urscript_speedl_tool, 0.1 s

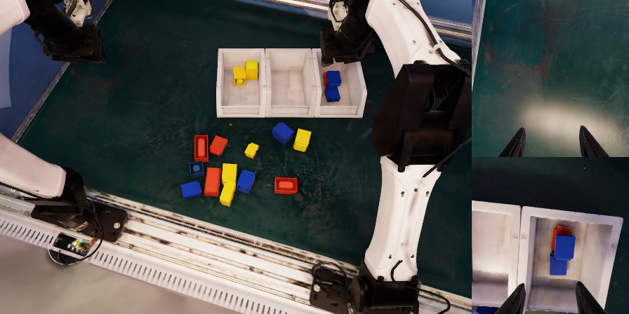R 232 577 537, 0 96 28, 99 -3 10, 48. L -331 545 518, 2 94 33, 100 -1 -3, 52. Camera 699, -1 90 44, 100 1 0

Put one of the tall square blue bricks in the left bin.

speedl(in_tool([-0.058, -0.074, -0.002, 0.06, -0.08, -0.32]), a=5) # right
rq_move(129) # right
speedl(in_tool([0.000, 0.000, 0.000, 0.00, 0.00, 0.00]), a=5) # left
rq_move(119) # left
